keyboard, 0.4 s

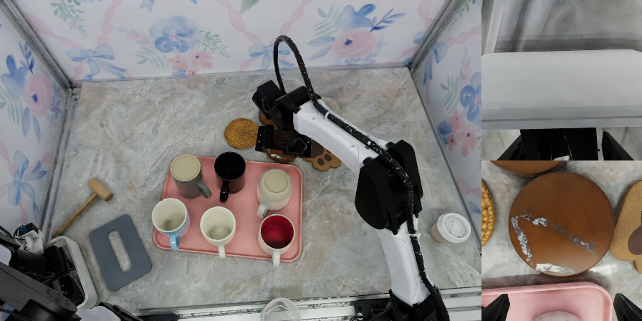R 110 770 427, 5 99 13, 98 -2 -17, 92. L -445 809 108, 1 100 0, 86 -1 51, 62. Camera 834, 0 89 46, 100 0 0

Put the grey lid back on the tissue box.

L> d2 r47 s3
